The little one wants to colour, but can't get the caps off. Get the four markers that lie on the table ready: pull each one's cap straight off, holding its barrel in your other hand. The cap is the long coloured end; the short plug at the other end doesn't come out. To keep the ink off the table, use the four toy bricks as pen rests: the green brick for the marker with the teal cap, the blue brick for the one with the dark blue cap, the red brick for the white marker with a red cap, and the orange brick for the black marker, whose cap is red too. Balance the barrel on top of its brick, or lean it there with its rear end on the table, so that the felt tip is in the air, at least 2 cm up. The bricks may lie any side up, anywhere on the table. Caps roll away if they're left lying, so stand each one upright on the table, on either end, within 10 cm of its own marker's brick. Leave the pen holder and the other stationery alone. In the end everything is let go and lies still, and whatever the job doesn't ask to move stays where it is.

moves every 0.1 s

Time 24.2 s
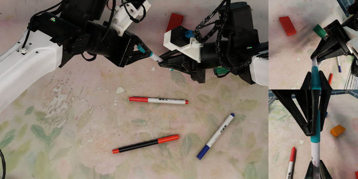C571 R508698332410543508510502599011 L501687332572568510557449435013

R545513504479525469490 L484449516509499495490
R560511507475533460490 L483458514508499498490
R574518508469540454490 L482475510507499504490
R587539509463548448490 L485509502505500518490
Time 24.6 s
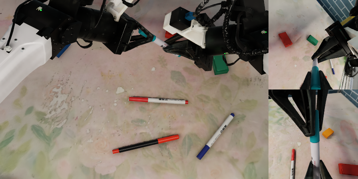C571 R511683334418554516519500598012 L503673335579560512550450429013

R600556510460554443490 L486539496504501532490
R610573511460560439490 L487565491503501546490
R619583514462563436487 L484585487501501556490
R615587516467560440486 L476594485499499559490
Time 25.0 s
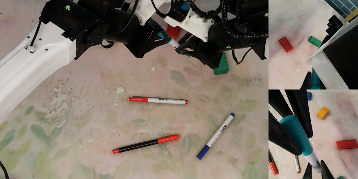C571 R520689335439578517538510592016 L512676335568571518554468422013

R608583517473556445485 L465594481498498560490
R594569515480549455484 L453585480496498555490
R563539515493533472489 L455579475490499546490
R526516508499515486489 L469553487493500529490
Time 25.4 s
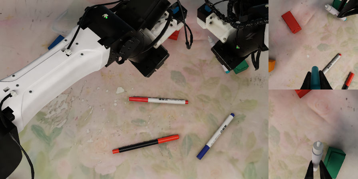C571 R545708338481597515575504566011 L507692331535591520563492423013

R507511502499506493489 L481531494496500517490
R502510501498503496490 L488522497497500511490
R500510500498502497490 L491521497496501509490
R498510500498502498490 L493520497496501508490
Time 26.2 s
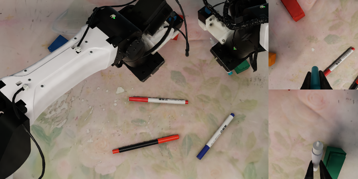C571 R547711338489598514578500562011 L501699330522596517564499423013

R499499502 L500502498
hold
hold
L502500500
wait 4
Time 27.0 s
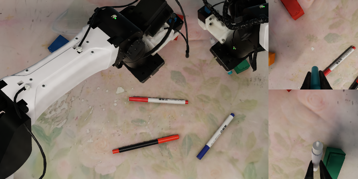C571 R547710338489598514578500562011 L501700330521596516564499423013

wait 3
R500494499 L502500497
R501489499 L504500494500502499490
R502480497 L509500484500505499490
R503473495 L512500476501507499490
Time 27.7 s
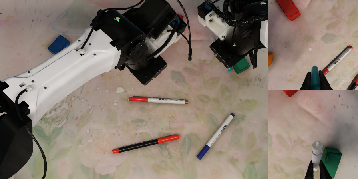C571 R547708340488598515578500562011 L503701327521596516561499421013

R506475493497497497490 L510500477501507499490
R508479493495493494490 L506496482501505499490
R515486492490485487490 L502489494503502498490
R520495491485478481490 L500488498503500497490
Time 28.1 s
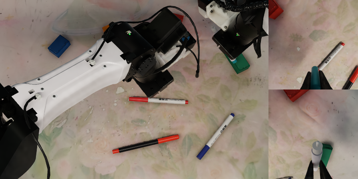C571 R548701342493599513574497567011 L506703322520597513557499418013

R525505489480472476490 L498488500503500497490
R528508484476468472490 L498489499502500497490
R529506482476468472490 L497489499502500498490
R529503482477469473490 L497490499
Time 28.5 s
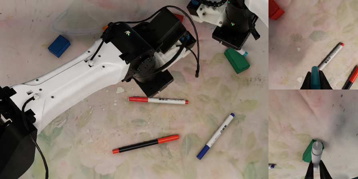C571 R552703344514599499552494585011 L506702322521597514557500418013

R526508480481476479490 L497491500
R523513481484482484490 L498494500
R518514483488488489490
R514514486491492493490 L499502500
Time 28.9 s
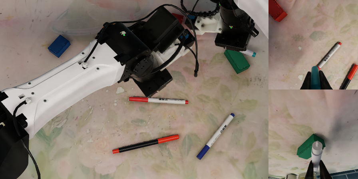C571 R556706343527596492537497593011 L506700322523596515556500417013

R510511486492495495490 L499502500
R508508489494497496490
R507506490495498497490
R506505490495498497490
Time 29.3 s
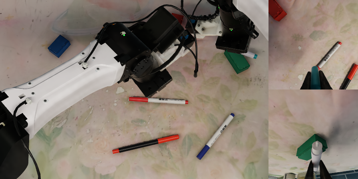C571 R557708342528595491536498593011 L506700321523596515556500417013

R506505489494498497490
R506504489494498497490
R505504490495498497490
R505502491495499498490
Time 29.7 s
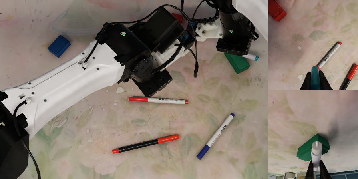C571 R557709341530595490535499594011 L506700321523596515556500417013

R503500493497499499490
R502499496
R501499498
R500498500
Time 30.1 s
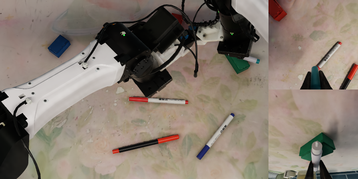C571 R558709339531594487534502594011 L506700321523596515556500417013

R500498501
R500498501
R500498501
R500498501
R500498501
R500498501
R500498501
R500498501
R500498501
R500498501
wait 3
R500500501501502500490
R500501501501503499490
R500502501501504499490
R500504501501504499490
R501504501501503500523
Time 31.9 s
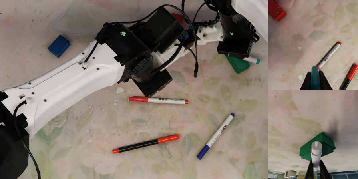C571 R558709339531594487535502594011 L506700321523596515556500417013

R500504501501502500523
R500504501501502500519
R499503501
R500503502
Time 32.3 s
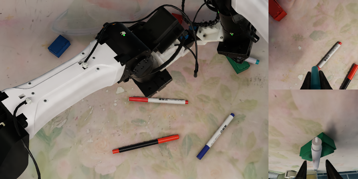C571 R558709339531594487535502594033 L506700321523596515556500417013

R499503502
R498497502
R498491502
R497482502
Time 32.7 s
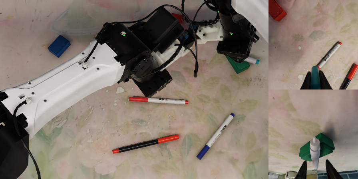C571 R558709340531594487536501593033 L506700321523596515556500417013

R496473502
R502474493
R509479482
R523481463497500499500
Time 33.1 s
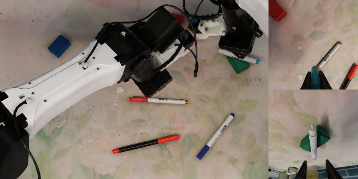C571 R559703338531594488537500593033 L506700321523596515556500417013

R534479451
R542477445 L504498501
R545477448 L507496501
R544480449502497500500 L522487504
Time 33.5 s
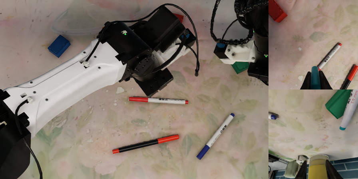C571 R572696318530594485540502592033 L507699322523596516556500417013

R543483449501496500500 L535478505
R539486455500495499500 L551484504
R535487460500495499500 L555495501
R523491475500495499500 L547518499497497504490
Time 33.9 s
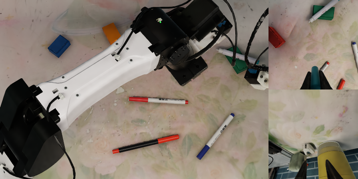C571 R583691303530594487540500591033 L524693326528594518554500416013

R514495485499495499500 L538533498496496505490
R506498494498495500500 L524537499496496505490
R503501497497496500500 L519533501497496504490
R502500498498497500500 L514524503499496502490
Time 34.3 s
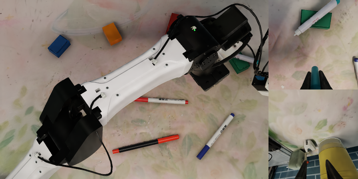C571 R586690300531594488538500592033 L536706327524596515555499416013

R501500498498497500500 L513518503500497501490
R501500499 L509513501
L506509501
L503507500
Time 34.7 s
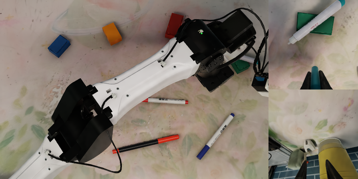C571 R586690300531594488537500593033 L539711327524596515555500417013

L503505500
L503503501
L501503500
L500502498
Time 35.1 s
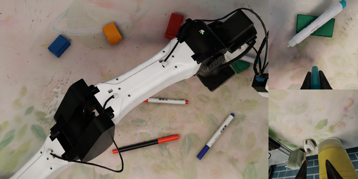C571 R586690300531594488536500593033 L540711328524596516555500417013

L499502498
L499502498
L499502498
L499502498
L499502498
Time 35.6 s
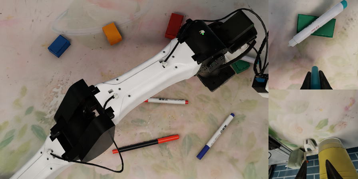C571 R586690299531594487536501593033 L540711328524596516556500417013

L499502498
hold
hold
hold
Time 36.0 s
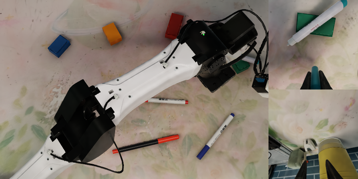C571 R586690299531594487536501593033 L540712328523596516557500418013

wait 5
L500502500
L500503500
L501505500
L501507501
L501507501
L501508501
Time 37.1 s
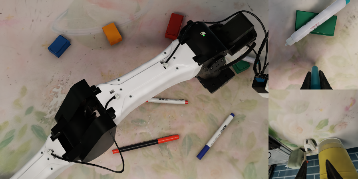C571 R586690299531594487536501593033 L540713327522596515557500418013

L501509501
L502507502
L502505502500500499521
L503502502500500499521
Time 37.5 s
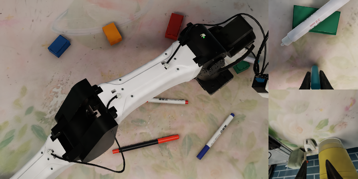C571 R586690299531594487536501593033 L539715327522597515557500418024

L502501502500500499518
L503499502
L503497502
L503496502
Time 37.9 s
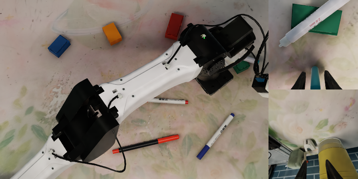C571 R586690299531594487536501593033 L540716327522597515557500418033

R500498503502499501523 L500491500
R500495506503498502523 L497487498
R499485521511491507512 L493475495
R497476536518485513500 L489464492
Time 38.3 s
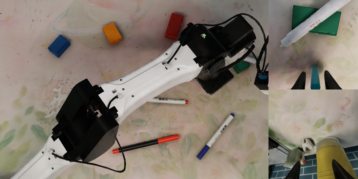C571 R588688302529595491534499594055 L539715327521597515557500418033

R491467551527478519500 L485456489
R484462561532473522500 L483450488501499498500
R472463567535469524500 L475454480501496499500
R463465570536467525500 L468462473500494499500
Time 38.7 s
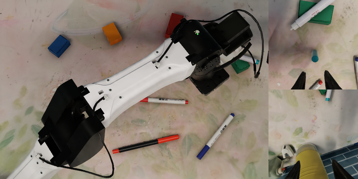C571 R587680315513598516520481596055 L535707324520597514557500418033

R449469573538466526500 L472475456498489501500
R440469574540466526500 L484482445499485500500
R429472574540467526500 L516497445500484499500
R422478572539468526500 L539511449500484499500
